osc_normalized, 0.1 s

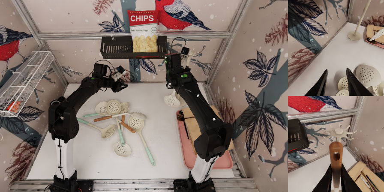R 495 -257 366, 82 -43 -38, -47 -88 -1, 19. L 538 69 206, 47 -68 -56, -84 -55 -4, 41. Camera -113 -56 874, 64 0 -77, -1 -100 0

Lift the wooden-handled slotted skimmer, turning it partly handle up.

[-0.002, 0.000, -0.001, -0.002, 0.001, -0.003, 1.00, -0.032, 0.065, -0.051, 0.074, 0.018, -0.012, 0.15]
